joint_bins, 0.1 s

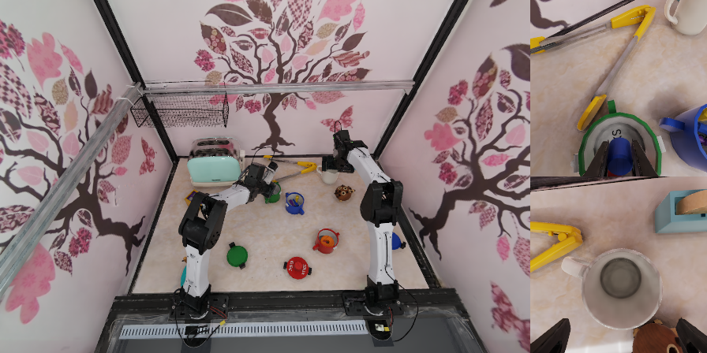R joints 6 135 127 -60 5 11, 545 -270 114, 39 -6 -92, -13 -99 1, 94. L joints -27 117 78 -3 12 9, 472 34 92, 58 -50 -65, -65 -76 0, 18. Camera -139 68 879, 65 0 -76, -2 -100 -1

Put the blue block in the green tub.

128 128 128 128 128 128 255 128 128 128 128 128 128 0
